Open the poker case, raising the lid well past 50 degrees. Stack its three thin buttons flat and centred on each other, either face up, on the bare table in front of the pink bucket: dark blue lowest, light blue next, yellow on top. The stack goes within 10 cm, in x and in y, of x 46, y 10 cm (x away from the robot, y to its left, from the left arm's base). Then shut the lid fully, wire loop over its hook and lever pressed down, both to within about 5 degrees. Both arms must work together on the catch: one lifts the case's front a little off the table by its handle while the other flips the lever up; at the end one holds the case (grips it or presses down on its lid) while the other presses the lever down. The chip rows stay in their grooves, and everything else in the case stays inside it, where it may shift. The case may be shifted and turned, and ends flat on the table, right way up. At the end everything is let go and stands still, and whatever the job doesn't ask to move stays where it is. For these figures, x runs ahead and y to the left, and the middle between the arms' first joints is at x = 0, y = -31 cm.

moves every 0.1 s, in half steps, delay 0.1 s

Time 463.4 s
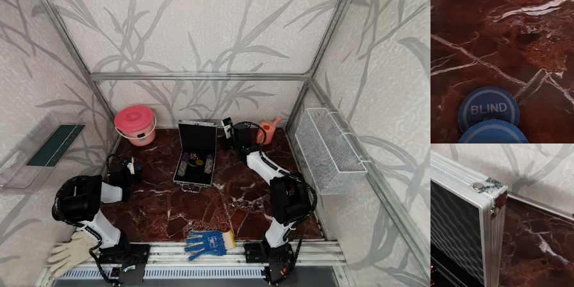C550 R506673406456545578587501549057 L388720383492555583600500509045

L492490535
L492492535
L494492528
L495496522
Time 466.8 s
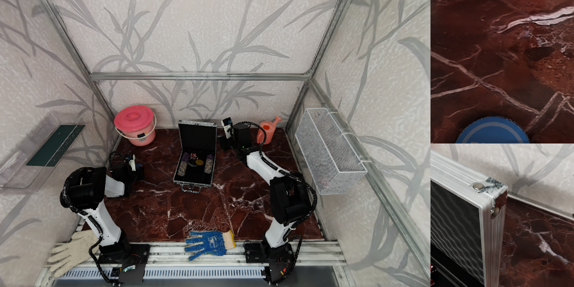C550 R506673406456545578587501549057 L386723390492554584600500509057

L534424469
L558418466498502501500
L578428465491504502500
L583466466483506504500
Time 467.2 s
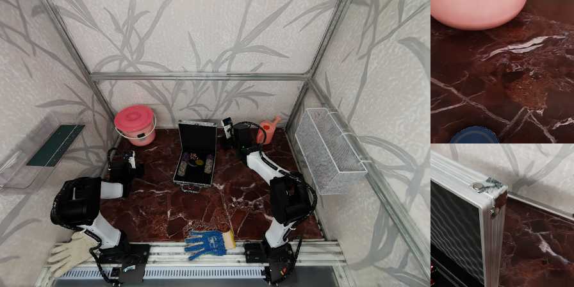C550 R506673406456545578587501549057 L393709388494549587600501506057

L580494471475508505500
L573504482477508506500
L572496488479510509500
L575486491484510508500
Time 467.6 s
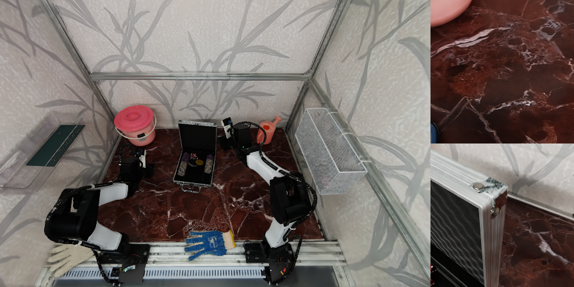C550 R506673406456545578587501549057 L408707385501557582600504496057

L577480494486512509500
L547480495489506506500
L547482495491506508500
L555486494488508507500
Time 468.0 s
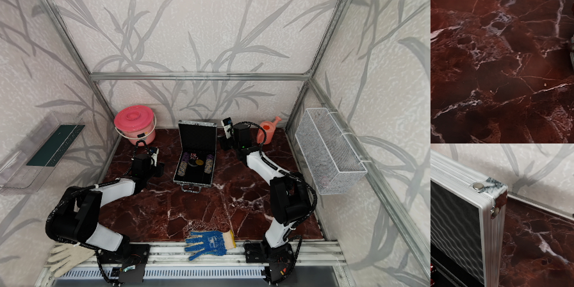C550 R506673406456545578587501549057 L421705385507561579599507486057

L570484497488510510500
L584490499485514510500
L579502495482514512500
L569510493482512512500
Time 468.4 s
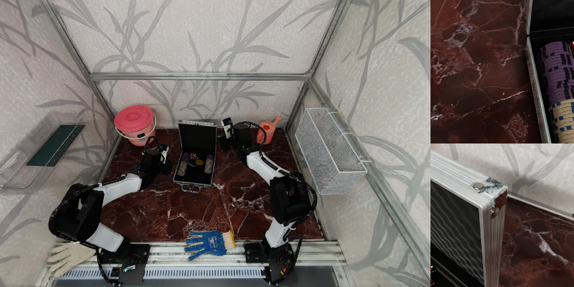C550 R506673406456545578587501549057 L435702386512564576597509477057

L569514493482512512500
L570514494482512512500
L564514497483512511500
L564516497483512511500
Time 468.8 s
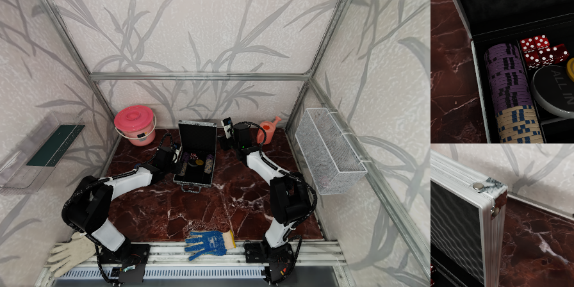C550 R506673406456545578587501549057 L449703387516570570594512467057

L560518498483512511500
L558520499484512513500
L536516494488508510500
L528514493489508509500
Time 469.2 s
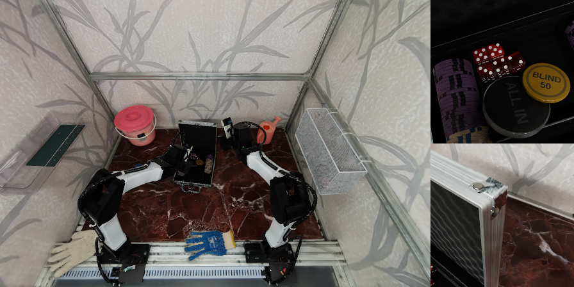C550 R506673406456545578587501549057 L460706388519575564590513459057

L523510494491506508500
L529508497491508508500
L529508494492508506500
L522508492492508506500
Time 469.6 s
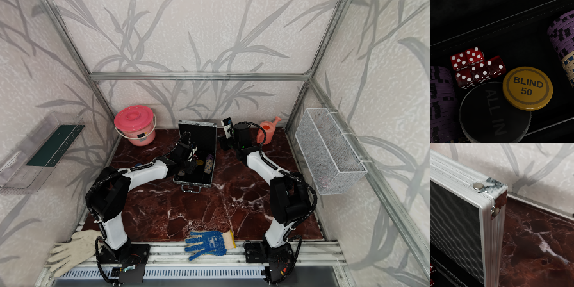C550 R506673406456545578587501549057 L465707389519577561589513456057

L518508493492506506500
L516506495492506506500
L519506495494506505500
L519506492494508505500
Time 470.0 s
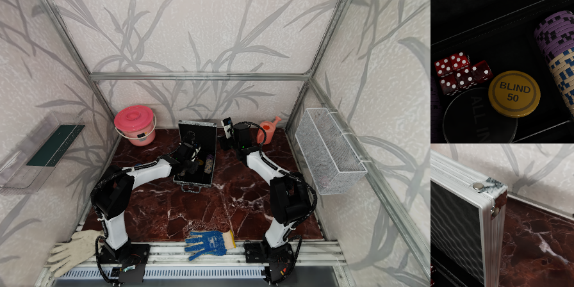C550 R506673406456545578587501549057 L468708389520578559587514453057

L514504491494506505500
L509504492494504505500
L504502492495504504500
L502502493495502504500
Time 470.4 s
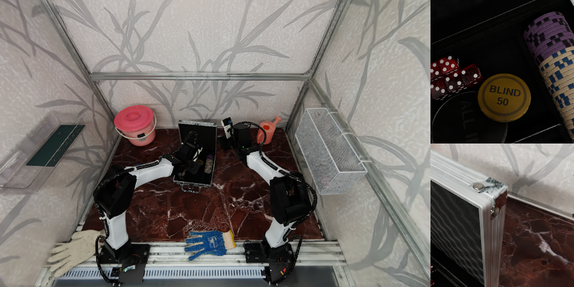C550 R506673406456545578587501549057 L470709389520579558586514452057

L501502492
L499502493
L501502494
hold
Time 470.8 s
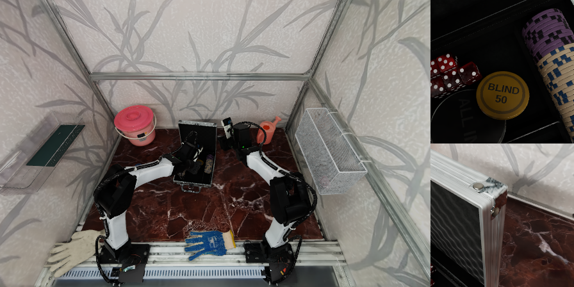C550 R506673406456545578587501549057 L470709388519580557586514451057

hold
hold
hold
hold
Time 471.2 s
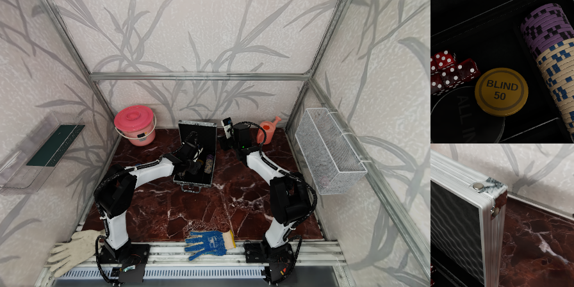C550 R506673406456545578587501549057 L470709388519581556586514451057

hold
L507508515497502500495
L513518528494504499495
L516528539493504501500
L513532536490504500500
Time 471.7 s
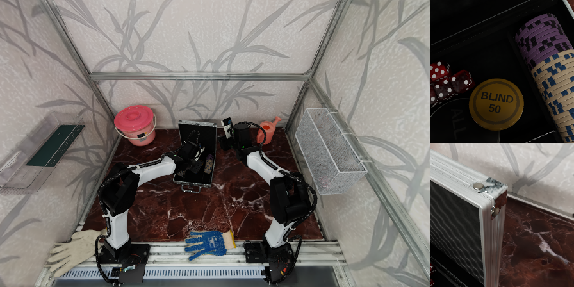C550 R506673406456545578587501549057 L472710390520581555585513449053

L502524524491502502500
L496518521493502501500
L495516519
L496516521496500501500
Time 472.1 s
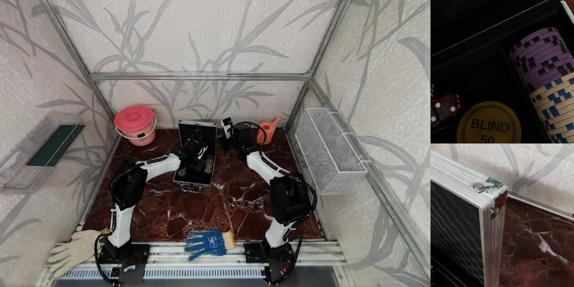C550 R506673406456545578587501549057 L475714395521583552584512447053

L494516515
L490518510
L488518507
L489518509
